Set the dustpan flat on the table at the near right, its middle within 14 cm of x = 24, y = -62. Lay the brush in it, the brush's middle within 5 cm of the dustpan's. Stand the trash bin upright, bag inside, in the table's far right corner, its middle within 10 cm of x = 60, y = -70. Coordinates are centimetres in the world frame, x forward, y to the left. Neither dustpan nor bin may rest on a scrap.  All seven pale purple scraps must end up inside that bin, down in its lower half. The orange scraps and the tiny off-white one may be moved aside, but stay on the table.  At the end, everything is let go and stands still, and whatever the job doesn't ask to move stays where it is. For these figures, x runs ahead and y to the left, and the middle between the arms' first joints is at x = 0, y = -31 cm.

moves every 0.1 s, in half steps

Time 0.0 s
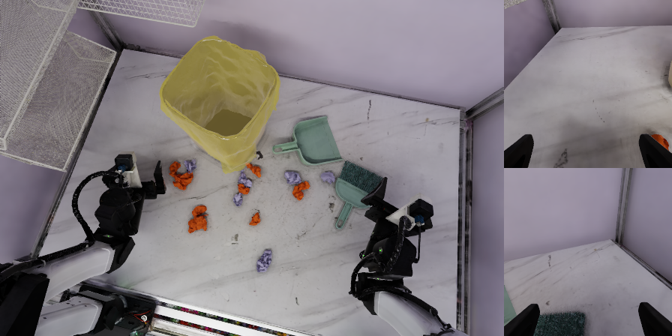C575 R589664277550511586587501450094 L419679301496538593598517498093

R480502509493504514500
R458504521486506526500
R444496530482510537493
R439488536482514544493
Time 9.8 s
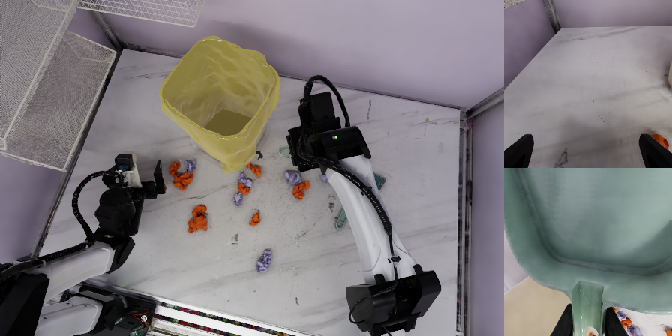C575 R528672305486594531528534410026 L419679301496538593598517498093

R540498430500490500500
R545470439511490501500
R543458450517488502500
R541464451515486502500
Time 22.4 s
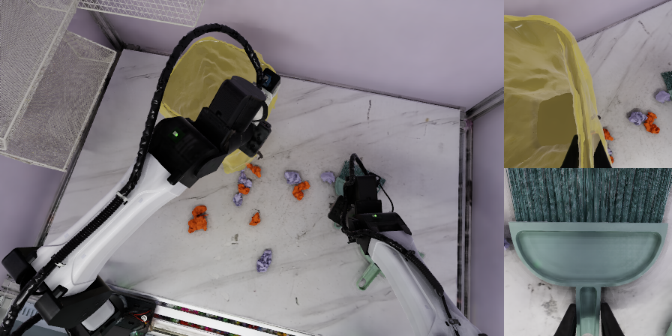C575 R563691270514596526588500453021 L498635314539574555574510434007

L500492500502500500495
R501478498 L500478500
R501454498 L502464500
R501430496 L503454497
R500416498 L510458498
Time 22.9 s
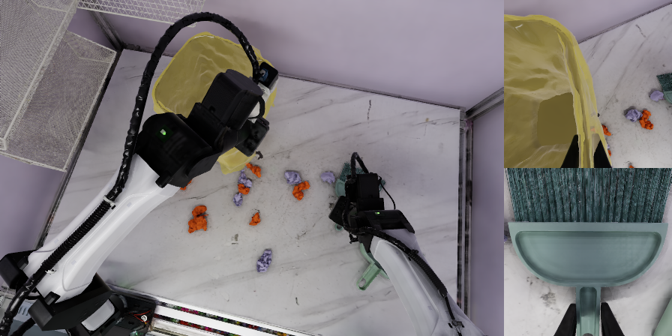C575 R563689268512597521588499453021 L497628313540573556575509434007

R501414504508500498490 L510484500
R504410507512500499490 L508502498
R504416507512500499490 L510506500
R504424507512500497490 L513502503
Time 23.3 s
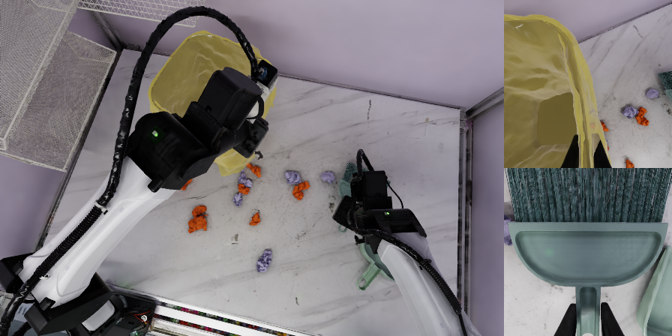C575 R563682267512597520588499453021 L497626311539574554575509434006

R504428507512500497490 L514498507
R504434509512500497490 L515500509
R502436510514500497490 L513504511
R503436512514502499490 L511504512
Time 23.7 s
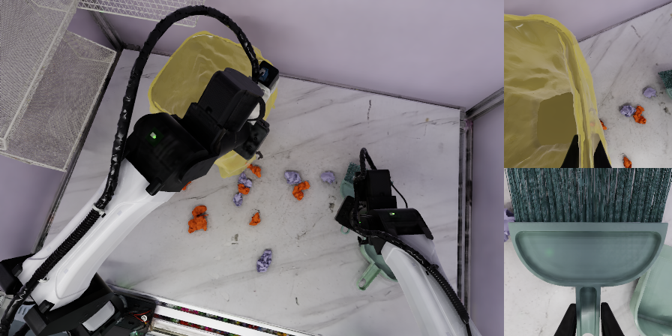C575 R563679266512597519589498454021 L497625310539574554575508434006

R503434512516502498490 L511500512507500502494
R504434516516502498490 L513498511507500502494
R504440516516502498490 L514498513506500500494
R504448517516502498490 L514502515507500502494
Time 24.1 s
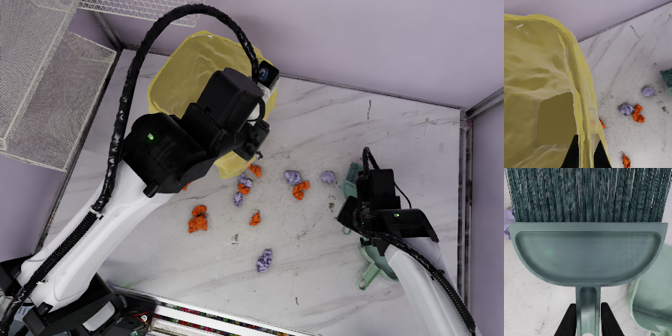C575 R563676265512597519588498453021 L497624309540574554574508434006

R504452516516500498490 L513508517507500502494
R502454518516500498490 L513510517507500502494
R502454518516500498490 L513510517507500502494
R502454518516500498490 L512510516507500502494
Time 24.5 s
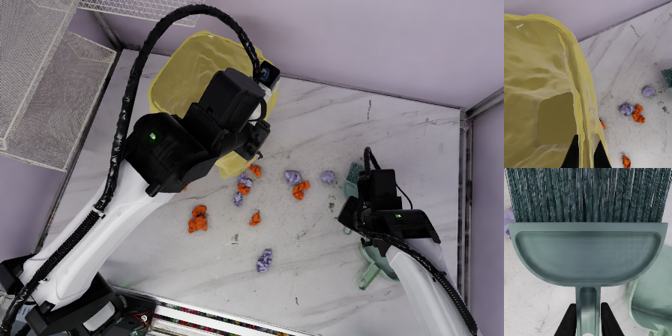C575 R563675265512597520588499453021 L497625309539575554574509434006

R502458516514500497490 L510504514506500500494
R501472512510502498490 L507496513506500500494
R501490506 L502494508
R502504500 L500496506
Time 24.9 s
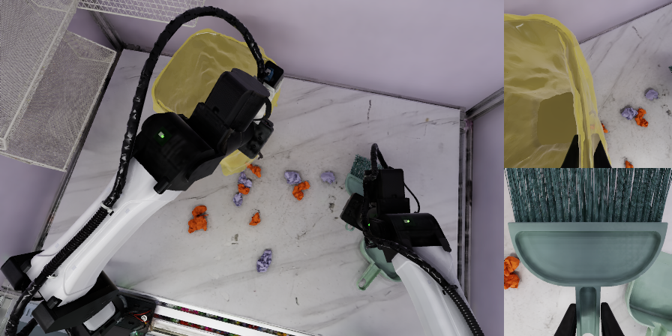C575 R563670267512596526588502453021 L498625311539574556575511434006

R502506500 L500494502
R502504500 L500496500
R500506500
R500506500
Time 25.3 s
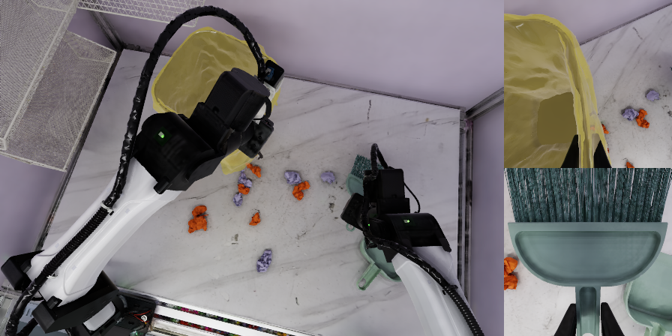C575 R564670267513596526588501453021 L498625311539573556574511434006

R500506500
R500504500
R500506500
R500504500
